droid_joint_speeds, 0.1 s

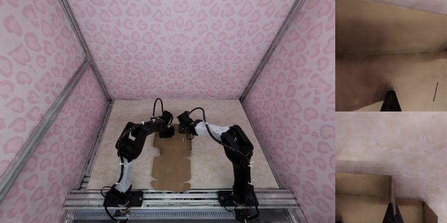R joints 36 119 81 -23 17 33, 423 -51 48, 54 4 -84, -1 -100 -5, 1. L joints -29 121 80 -30 14 -30, 383 46 16, 16 -37 -92, -4 -93 37, 0. Camera -113 73 892, 63 0 -77, 0 -100 0

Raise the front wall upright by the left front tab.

[0.11, -0.06, -0.29, 0.37, 0.22, 0.00, 1.00, 0.00, 0.00, 0.00, 0.00, 0.00, 0.00, 1.00]
